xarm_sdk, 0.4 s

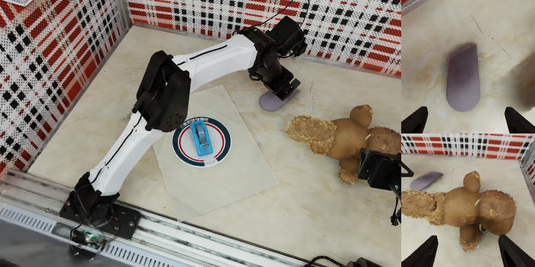R 271 -304 173, 85 10 -52, 12 -99 -1, 75. L 483 -54 107, 43 -31 -85, -59 -81 0, 92. Camera -125 -3 708, 52 16 -84, 29 -96 0
right.set_servo_cartesian([271.4, -303.9, 172.8, -179.4, -58.7, 6.1])
right.set_gripper_position(687)
left.set_servo_cartesian([483.1, -54.3, 107.3, -179.9, -31.8, -36.3])
left.set_gripper_position(841)

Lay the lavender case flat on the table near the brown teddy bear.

right.set_servo_cartesian([271.4, -303.9, 172.7, -179.4, -58.7, 6.1])
right.set_gripper_position(700)
left.set_servo_cartesian([478.8, -50.4, 119.2, -179.9, -32.2, -36.3])
left.set_gripper_position(850)
